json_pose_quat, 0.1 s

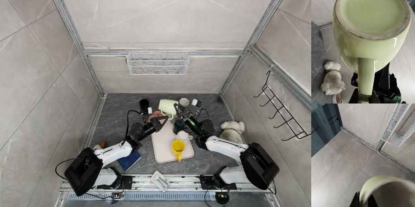R 323 -49 342, 64 66 39, 57 -8 -82, 12. L 275 5 287, 52 -84 15, -30 -2 95, 13. Camera -116 68 891, 64 0 -77, 0 -100 0
{"right": {"position": [0.323, -0.049, 0.342], "rotation": [0.674, -0.548, 0.080, -0.490], "gripper": 0.012}, "left": {"position": [0.275, 0.005, 0.287], "rotation": [0.693, 0.646, 0.092, 0.305], "gripper": 0.013}}

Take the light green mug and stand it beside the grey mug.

{"right": {"position": [0.321, -0.047, 0.341], "rotation": [0.669, -0.550, 0.070, -0.495], "gripper": 0.000}, "left": {"position": [0.276, 0.005, 0.287], "rotation": [0.695, 0.646, 0.097, 0.300], "gripper": 0.042}}
